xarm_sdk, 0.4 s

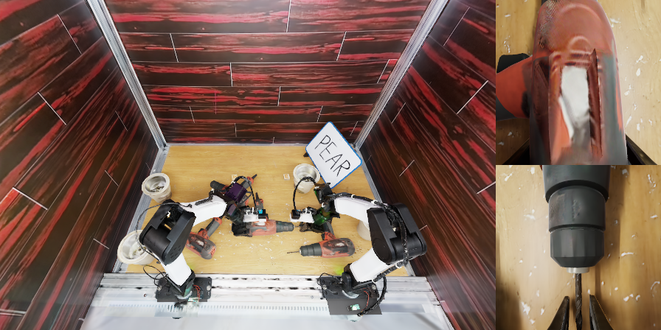R 225 -168 20, -7 51 -86, 100 0 -8, 19. L 224 59 35, -7 -50 -86, -100 4 6, 69. Camera -134 62 897, 63 0 -78, 0 -100 -1
right.set_servo_cartesian([225.3, -167.7, 19.6, -174.8, -30.2, 87.1])
right.set_gripper_position(174)
left.set_servo_cartesian([223.7, 59.3, 35.2, 176.0, -30.1, -90.4])
left.set_gripper_position(620)

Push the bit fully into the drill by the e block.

right.set_servo_cartesian([224.7, -166.4, 19.9, -174.8, -31.2, 87.0])
right.set_gripper_position(180)
left.set_servo_cartesian([223.7, 59.3, 35.0, 176.0, -30.1, -90.4])
left.set_gripper_position(251)
